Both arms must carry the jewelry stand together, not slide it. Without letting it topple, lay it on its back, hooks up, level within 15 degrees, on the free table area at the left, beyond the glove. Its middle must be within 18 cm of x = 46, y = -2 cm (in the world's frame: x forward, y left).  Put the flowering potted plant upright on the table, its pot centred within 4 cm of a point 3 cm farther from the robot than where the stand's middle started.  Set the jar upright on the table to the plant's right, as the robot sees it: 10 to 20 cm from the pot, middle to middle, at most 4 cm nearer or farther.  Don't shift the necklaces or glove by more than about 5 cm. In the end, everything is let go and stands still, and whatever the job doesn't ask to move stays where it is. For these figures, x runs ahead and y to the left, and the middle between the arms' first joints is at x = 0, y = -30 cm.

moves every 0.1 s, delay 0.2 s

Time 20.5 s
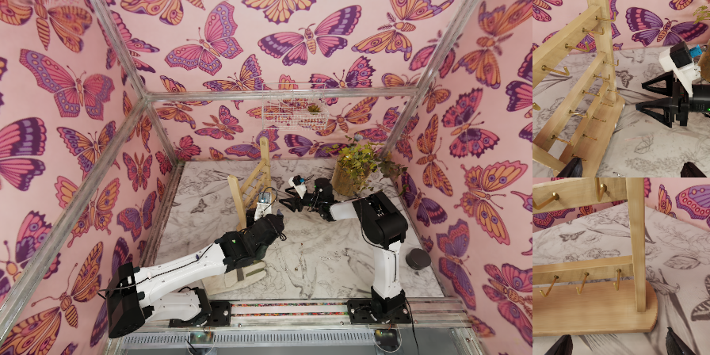C551 R514704389411527536541514590067 L499667348514541590599498485069

R495492516509480507500 L478530496503484499500
R495495514509479508500 L476527496505484499500
R494499513509478508500 L472525496506484498500
R492502517509477509500 L469530494506483499500
R496502512508480508500 L473526494506485500500
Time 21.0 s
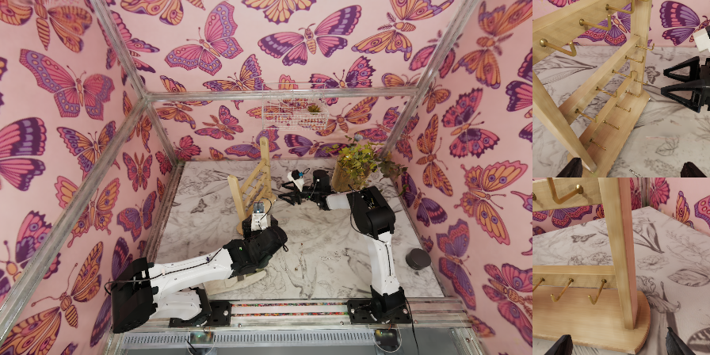C551 R511707399405522521524513596067 L492678348497538592600499503069

R498501506508482507500 L476520494506487499500
R498499502508483507500 L478515495506489499500
R498497502508484507500 L478513495506490499500
R500498501508485507500 L481512495505492500500
R501498500507487507500 L483510495505493501500
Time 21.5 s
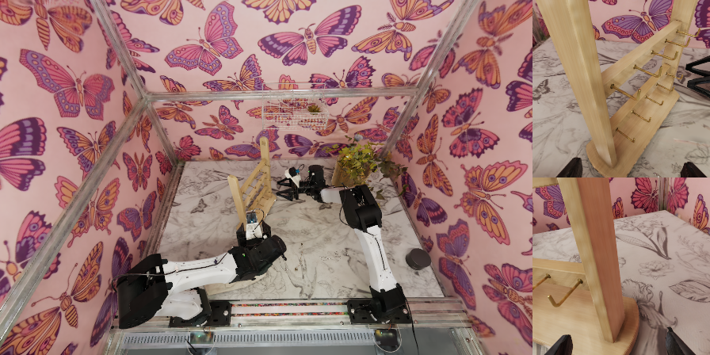C551 R508711405402517508510512599067 L484687346483534593598500518069

R503497500507488506500 L484509495504494501500
R503496500507489506500 L485508495504494501500
R503495501507489506500 L485509495503494501500
R503495501507490507500 L486509495503495501500
R504495501507490506500 L486508495502495502500
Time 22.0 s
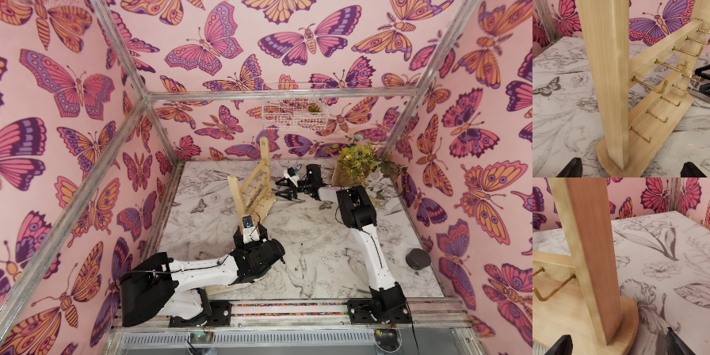C551 R506714406401515501503511599067 L481690346478530593597499524069

R505495499507491506500 L488506495502496502500
R505492499507492506500 L490504496502497502500
R506491498507492506500 L490504495501498502500
R505491498507493506500 L491504495501498502500
R505491499507493505500 L491503496501498502500
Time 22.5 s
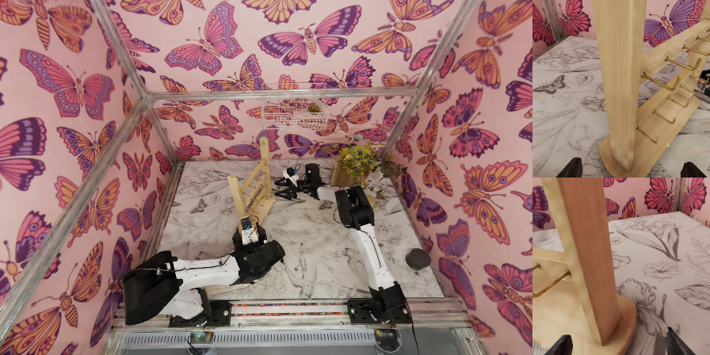C551 R506715407401514498500511599067 L479692346475529592596498527069

R505491499507493505500 L491503496501498502500
R505491499507493505500 L491503496501498503500
R505491499507493506500 L491503496501498503500
R505491499507493506500 L492503496501498503500
R505491499507493506500 L492504496501499503500
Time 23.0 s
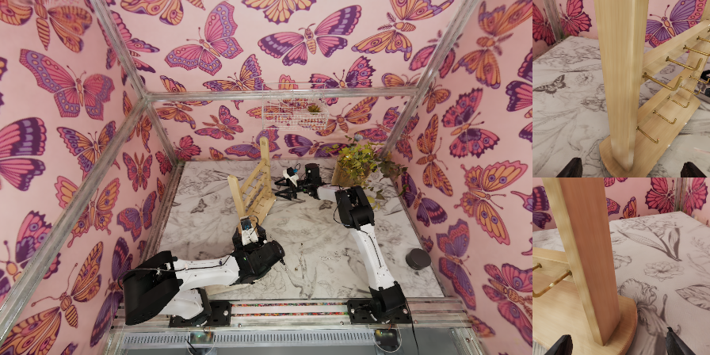C551 R506715407401514498500511599067 L479692346475529592596498527069

R505491499507493506500 L492503496
R506490499508493506500 L492503495
R505490499508493506500 L492503495500499503500
R505490499508494506500 L492503495500499503500
R505490499507494506500 L492503496500498503500
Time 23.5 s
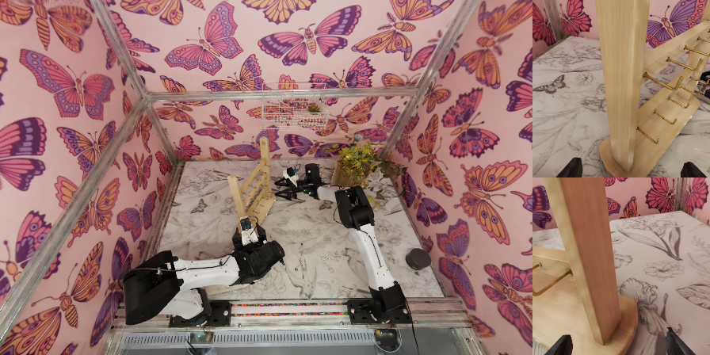C551 R506715407401514498499511599067 L479692346475528592596497527069

R505490499507494506500 L492503496500499503500
R506491499507493505500 L492503495500499503500
R506491499507493505500 L492502496500499503500
R506491498507493505500 L492502496500499503500
R505491499507494506500 L492502496500499503500
R505490499507494506500 L492502496500499503500
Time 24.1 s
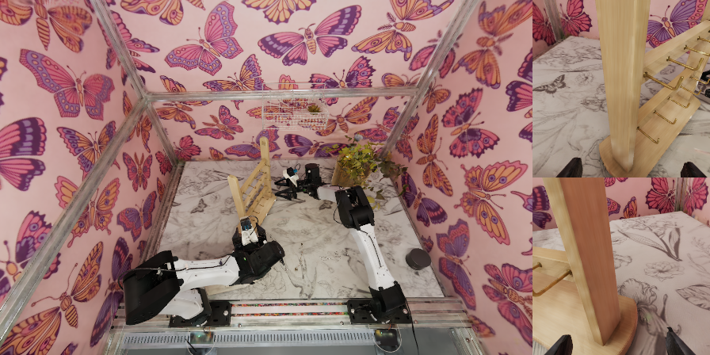C551 R506715407401514498499511599067 L479692346475529592596498527069

R505490499507494506500 L492503496500499503500
R505491498507493505500 L492503496500499503500
R505492498507493505500 L492502496500499503500
R506492498506494505500 L493502496
R505491499507494506500 L493501496
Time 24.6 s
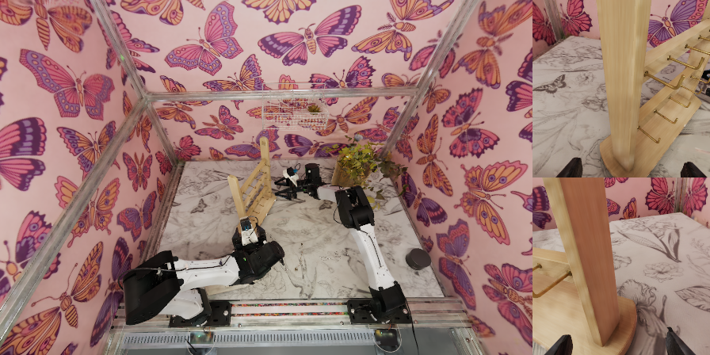C551 R506715407401514498499510599067 L479692346475529592596498527069

R505491499507494506500 L493501496
R505492498507493506500 L492502499501499503500
R504494496506493505500 L492503501502499502500
R502496494506492505500 L491504505504499503500
R501497493506490505500 L491504508507499503500
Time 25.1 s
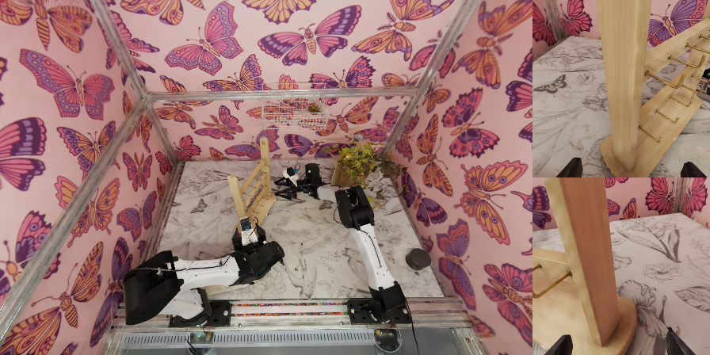C551 R506715407401514498499510600067 L479693345475528592596499527069

R500498492506489504500 L492502510509499503500
R498497492506488504500 L494501510510499503500
R498496492506488504500 L497496510511499502500
R498495491506488505500 L497493510512499500500
R498496491505488505500 L497491509512500500500
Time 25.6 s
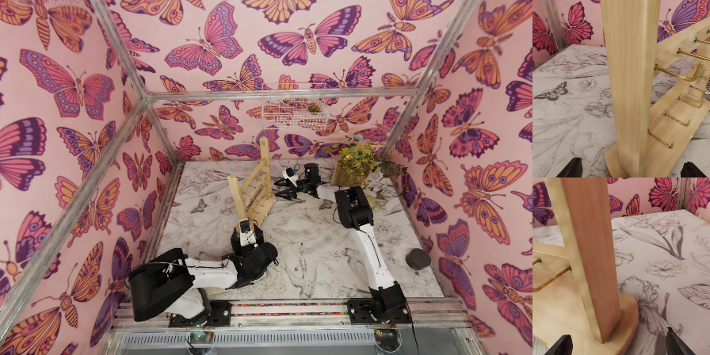C551 R506716407401515495497510599067 L476696348474521594597502526069

R497497490505488505500 L497490508512500499500
R494496490505488506500 L496489510512500498500
R491495488504488506500 L496488512512500498500
R484495487504488507500 L494488516509500497500
R481495487504490507500 L496488517507501496500
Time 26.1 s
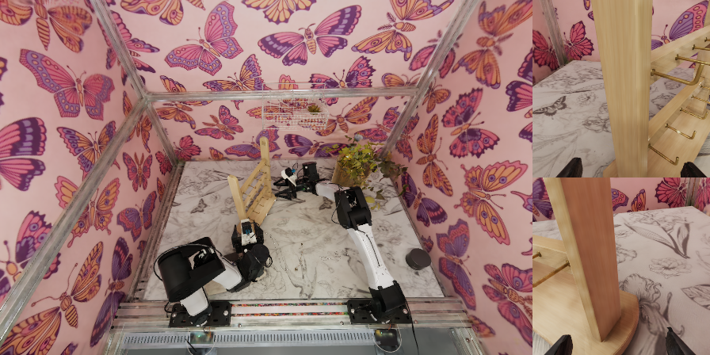C551 R505717407402518491493509599067 L476698352473510596596505526069

R481494488504491507500 L497488516505502496500
R484493491504492507500 L501493515503503497500
R489493494505493507500 L503497512501504498500
R492493497505494507500 L503499510501504499500
R492492498506495507500 L502500510500504500500
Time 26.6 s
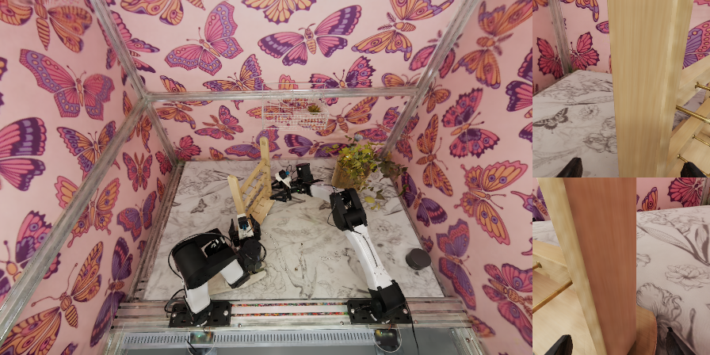C551 R498718403403517486488510599067 L473695357470504595596501530069

R490491498506495507500 L502500510500503500500
R489491498506495507500 L502500511500503499500
R491493497506494507500 L503501509500503500500
R494494497506494506500 L502502506500503500500
R497493498506495506500 L503502503499503500500
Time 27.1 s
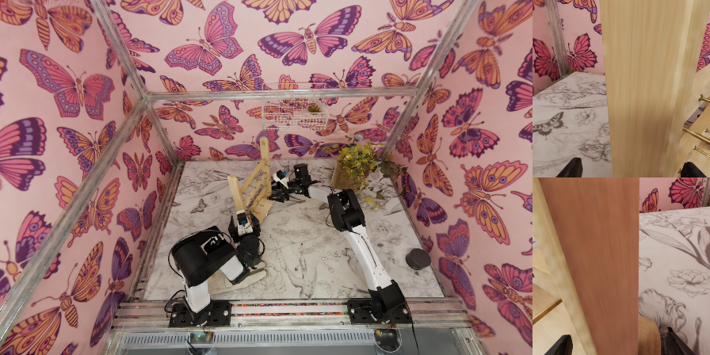C551 R495718403402517486488510599067 L472694361471504596596499529069

R498491499506495506460 L503500502500503500460
R498490499506495506460 L503500502500503500460
R499491498506494506460 L502500501500502499460
R499491498506494506470 L501500501500502499468
R499491498505494506471 L501500501500502500469
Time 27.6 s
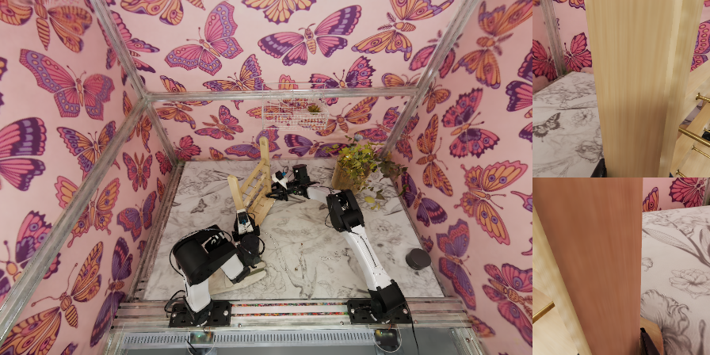C551 R494719403402517486488510599030 L473695362473504596596500527032

R500491497504494506472 L501501501500502500469
R500490497504494506490
R500491497503494506490
R500491497503494506490
R501491497503494506490
R501491497503494506490
R501491497503494506490
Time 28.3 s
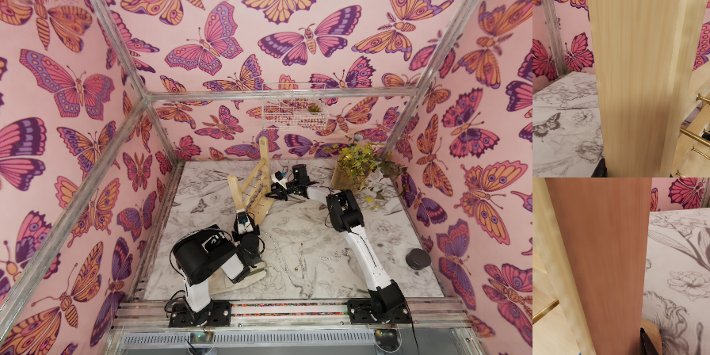C551 R494719403402517487488507599028 L472695362472504596596499528032

R501491496502494506490
R501491496502493506490
R501491496502493506490 L502501499
R501491496502493506490 L502501499
R501491496502493506490 L502501499
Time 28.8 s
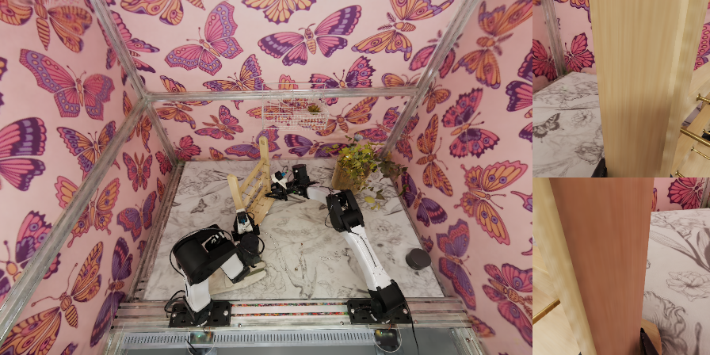C551 R494719403402517488489507599028 L472695362472504596596499528031

R501491496502493506490
R501491496502493506490
R501491496502493507490
R501491496502493507490
R502491496502493507490
R502491496502493506490
R501491495502493506490
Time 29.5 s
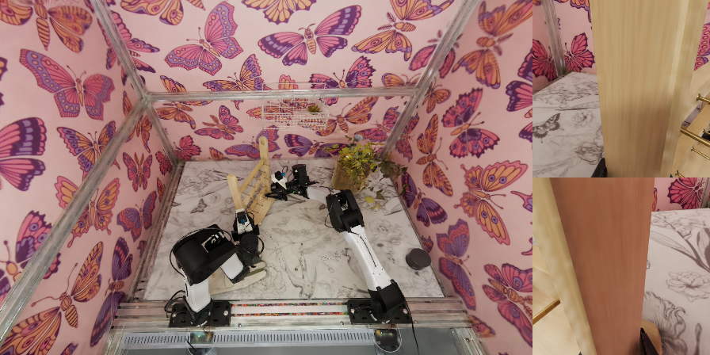C551 R494719403402518488489507599028 L472695362472504596596499528031

R501491495502493506490
R501491496502493507490
R502491496502493507490
R502491496502493506490
R502491496502493506490
R501491495502493506490
R501491495502493507490
R501491496502493507490
R502484496502493506490 L501493500
R502477496502493506490 L501486500
R502465496501494505490 L500473500499502499490
R503454497501495504490 L499462501499502498490
R508451497499499499490 L497462505497506492490
R516451499498503495490 L495466509496509487490
R524462497495506491490 L496478513493512483490
